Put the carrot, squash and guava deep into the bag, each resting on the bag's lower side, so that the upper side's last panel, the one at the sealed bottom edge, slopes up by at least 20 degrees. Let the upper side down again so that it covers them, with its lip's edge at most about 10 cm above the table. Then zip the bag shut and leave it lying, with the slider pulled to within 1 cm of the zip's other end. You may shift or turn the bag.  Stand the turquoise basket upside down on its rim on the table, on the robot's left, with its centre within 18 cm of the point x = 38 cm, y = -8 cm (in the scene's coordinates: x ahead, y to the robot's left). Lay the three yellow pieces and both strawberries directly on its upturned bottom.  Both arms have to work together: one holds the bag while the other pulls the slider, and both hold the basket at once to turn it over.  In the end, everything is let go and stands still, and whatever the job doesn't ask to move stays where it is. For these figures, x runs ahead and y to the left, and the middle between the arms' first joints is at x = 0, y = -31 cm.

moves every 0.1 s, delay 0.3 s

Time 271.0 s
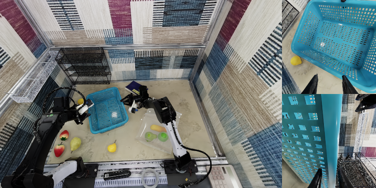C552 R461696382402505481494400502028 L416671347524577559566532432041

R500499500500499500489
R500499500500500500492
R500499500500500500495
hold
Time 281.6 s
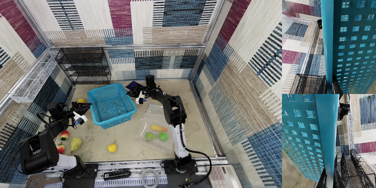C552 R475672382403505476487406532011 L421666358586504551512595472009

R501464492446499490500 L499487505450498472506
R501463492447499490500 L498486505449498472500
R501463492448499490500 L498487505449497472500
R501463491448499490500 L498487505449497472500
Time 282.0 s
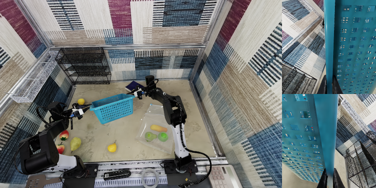C552 R475673382403506477478437575009 L421666357586504550535567434008

R501462492447499490500 L498486505449497472500
R501460493447499491500 L498486505449497472500
R501459493447499491500 L498486505450498472500
R501459493447499491500 L498485505450498472500
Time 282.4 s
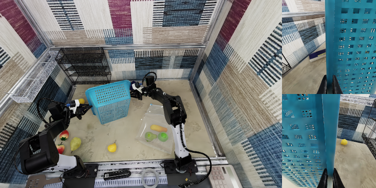C552 R475674382403507477477502597010 L421666357586505550550502414008

R501460492447499491500 L498485505450498472500
R501460492448499491500 L498485505451498472500
R501460492448499491500 L498485505451498472500
R501460492448499491500 L498485505452498473500
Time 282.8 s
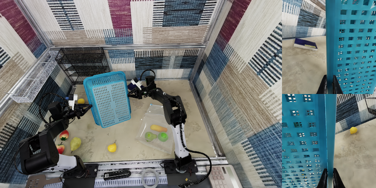C552 R475673383403507477486561578010 L421666357586506550544441432009

R501460492448499491500 L498486505453498473500
R500461493448499490500 L499486504453498473500
R499476493466499493500 L497500504469499483500
R497492494484499496500 L496516504484500493500
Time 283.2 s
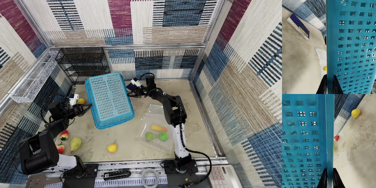C552 R475673383403506475499596528010 L421666357586506550520404478010

R497499494 L495522505497501500500
R495501495505498501500 L494521506502502503500
R494502494508497502500 L492516507507501505500
R493502493510497503500 L491512508509501507500
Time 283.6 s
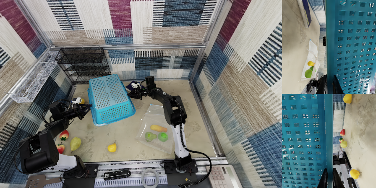C552 R475676382403508476510599493009 L421670357587507549502401511009

R492501493512497503500 L490511508510501508500
R491502494513496503500 L489512509511501508500
R490503494513496503500 L488513509512500508500
R489505493513496503500 L487514509511500509500
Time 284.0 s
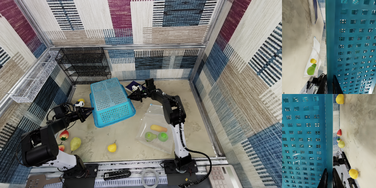C552 R475682382403511477514598488009 L421678356588510547502401517009

R488504494513496502500 L485514511511501510500
R487505494513497502500 L484514512511501510500
R486506493512497502500 L484517511510501511500
R485507491511496502500 L485519508509501511500
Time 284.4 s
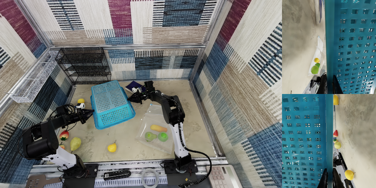C552 R475687381404514478517598490009 L420683356588512545504402518009

R485507492512496501500 L484519509509501512500
R483509492512496500500 L481523510509502514500
R481512490512496499500 L478526510508504515500
R479515489511495498500 L477529510507505516500
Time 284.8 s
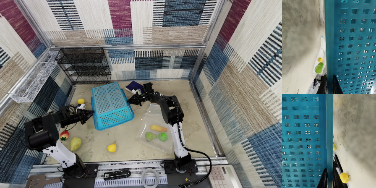C552 R473694381404520480522597491010 L418689357589514543506402518009

R478517487511495497500 L477531508507506516500
R474519485510494496500 L474535506506509518500
R472518485510493495500 L472536507506511520500
R473514485510492496500 L473535506506512520500
